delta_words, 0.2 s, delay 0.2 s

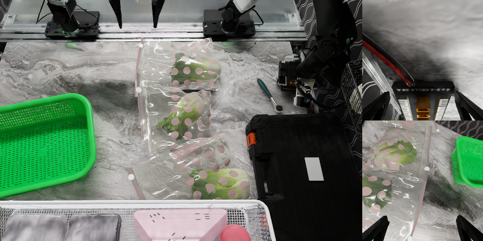R -118 490 498, 0 71 -71, -94 -25 -25, 93. L 394 702 435, 1 99 12, -99 0 11, 93. Camera 716, 0 92 38, 100 0 0

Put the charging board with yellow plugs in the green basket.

R right 0 tipaway 0 L right 0 tipaway 0 close 59
